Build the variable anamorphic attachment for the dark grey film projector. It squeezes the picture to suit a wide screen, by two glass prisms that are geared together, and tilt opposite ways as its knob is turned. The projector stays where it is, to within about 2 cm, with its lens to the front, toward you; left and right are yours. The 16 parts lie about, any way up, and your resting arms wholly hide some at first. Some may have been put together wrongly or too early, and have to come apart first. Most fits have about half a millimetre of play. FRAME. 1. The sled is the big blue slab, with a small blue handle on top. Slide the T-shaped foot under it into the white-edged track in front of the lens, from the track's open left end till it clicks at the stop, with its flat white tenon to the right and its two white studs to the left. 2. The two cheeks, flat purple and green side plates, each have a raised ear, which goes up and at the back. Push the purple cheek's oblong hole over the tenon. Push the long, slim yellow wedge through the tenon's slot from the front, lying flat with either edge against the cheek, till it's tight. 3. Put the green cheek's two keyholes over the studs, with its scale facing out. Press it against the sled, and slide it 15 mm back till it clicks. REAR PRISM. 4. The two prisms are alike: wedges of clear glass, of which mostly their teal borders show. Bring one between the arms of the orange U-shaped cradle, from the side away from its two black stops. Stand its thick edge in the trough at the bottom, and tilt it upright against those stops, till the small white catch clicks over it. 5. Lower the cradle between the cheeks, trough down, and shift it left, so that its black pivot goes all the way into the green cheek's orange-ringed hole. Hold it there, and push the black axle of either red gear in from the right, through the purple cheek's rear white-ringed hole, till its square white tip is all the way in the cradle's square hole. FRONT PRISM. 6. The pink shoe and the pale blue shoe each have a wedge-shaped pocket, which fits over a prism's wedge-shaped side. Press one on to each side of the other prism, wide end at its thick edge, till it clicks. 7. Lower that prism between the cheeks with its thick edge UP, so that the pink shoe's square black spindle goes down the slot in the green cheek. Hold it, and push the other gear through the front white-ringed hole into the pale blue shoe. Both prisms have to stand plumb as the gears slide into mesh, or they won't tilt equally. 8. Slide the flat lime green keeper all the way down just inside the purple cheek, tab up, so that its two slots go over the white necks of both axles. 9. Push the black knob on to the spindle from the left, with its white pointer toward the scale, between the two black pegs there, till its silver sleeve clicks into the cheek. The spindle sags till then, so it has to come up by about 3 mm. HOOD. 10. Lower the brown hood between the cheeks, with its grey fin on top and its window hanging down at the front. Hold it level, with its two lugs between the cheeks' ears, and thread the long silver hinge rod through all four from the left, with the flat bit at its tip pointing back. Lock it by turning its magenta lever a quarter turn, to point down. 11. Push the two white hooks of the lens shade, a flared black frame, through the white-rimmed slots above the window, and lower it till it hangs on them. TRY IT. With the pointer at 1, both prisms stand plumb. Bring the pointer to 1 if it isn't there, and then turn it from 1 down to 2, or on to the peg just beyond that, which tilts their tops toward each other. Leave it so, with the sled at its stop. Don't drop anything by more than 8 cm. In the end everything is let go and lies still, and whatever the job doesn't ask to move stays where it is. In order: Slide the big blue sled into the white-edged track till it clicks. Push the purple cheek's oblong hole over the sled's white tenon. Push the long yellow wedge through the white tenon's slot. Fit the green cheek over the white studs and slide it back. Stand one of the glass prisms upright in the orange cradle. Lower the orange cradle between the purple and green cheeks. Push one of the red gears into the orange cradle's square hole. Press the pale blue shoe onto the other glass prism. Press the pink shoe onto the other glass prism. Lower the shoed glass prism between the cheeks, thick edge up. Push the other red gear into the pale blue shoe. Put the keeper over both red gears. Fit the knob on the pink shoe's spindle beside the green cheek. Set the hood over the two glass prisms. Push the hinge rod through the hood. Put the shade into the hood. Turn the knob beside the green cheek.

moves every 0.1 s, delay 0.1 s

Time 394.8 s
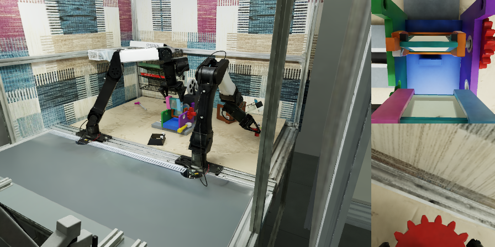C522 R592625537576556468483470406068 L488601581513597523587500451087

R492506519480482515490
R492505520480482515490
R492504521481482515490
R491505520481482515490
R491505520481482514490
